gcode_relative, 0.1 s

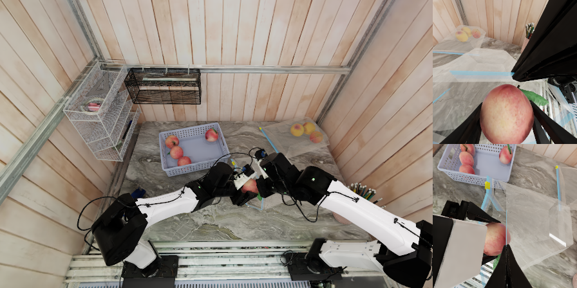R 233 -105 235, 53 23 -82, 42 -91 1, 1. L 235 -72 180, 25 -85 -46, -94 -33 11, 69. Camera -117 72 882, 63 -2 -77, -2 -100 1

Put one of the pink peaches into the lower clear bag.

T1 G91 G1 X0.0 Y0.0 Z0.0 A0.0 B0.0 C0.0 S0.0
T2 G91 G1 X-0.1 Y0.4 Z0.2 A0.0 B0.2 C0.0 S58.3
